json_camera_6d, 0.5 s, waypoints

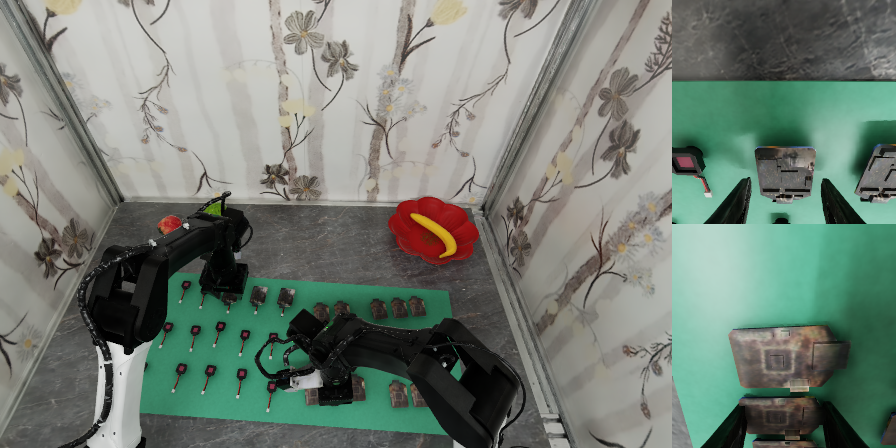R -5 358 834, -2 67 74, -8 -74 67, 51. L -268 177 967, -5 70 72, 100 7 0, 52. Camera 874, 4 -67 -74
{"right": {"position": [-0.005, 0.358, 0.834], "rotation": [-0.996, 0.045, -0.071, -0.081, -0.737, 0.671], "gripper": 0.051}, "left": {"position": [-0.268, 0.177, 0.967], "rotation": [0.050, -0.715, 0.697, 0.998, 0.068, -0.002], "gripper": 0.052}}

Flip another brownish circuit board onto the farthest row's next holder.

{"right": {"position": [-0.003, 0.335, 0.808], "rotation": [-0.996, 0.044, -0.073, -0.082, -0.740, 0.667], "gripper": 0.042}, "left": {"position": [-0.266, 0.153, 0.941], "rotation": [0.050, -0.716, 0.697, 0.998, 0.068, -0.002], "gripper": 0.053}}
